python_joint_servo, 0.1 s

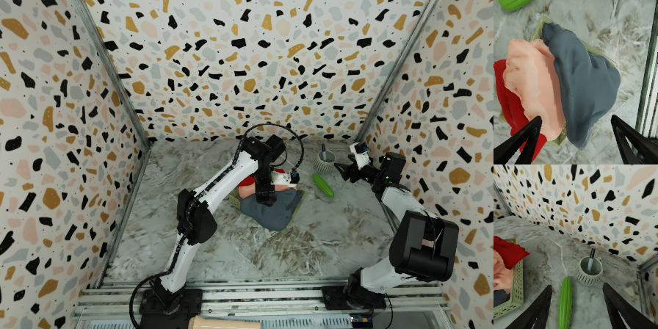R joints -20 89 55 6 -44 -25, 440 -338 204, 83 44 -34, 49 -87 8, 70. L joints -43 127 134 -86 10 47, 312 -31 181, 1 -26 -97, -100 2 -1, 94. Camera -125 62 875, 64 -2 -77, -2 -100 0
right.servo_j([-0.352, 1.561, 0.968, 0.103, -0.768, -0.438])
right.gripper.move(0.070)
left.servo_j([-0.757, 2.215, 2.335, -1.507, 0.174, 0.817])
left.gripper.move(0.094)

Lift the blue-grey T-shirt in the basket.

right.servo_j([-0.368, 1.504, 0.987, -0.248, -0.845, -0.677])
left.servo_j([-0.768, 2.236, 2.218, -1.403, 0.169, 0.798])
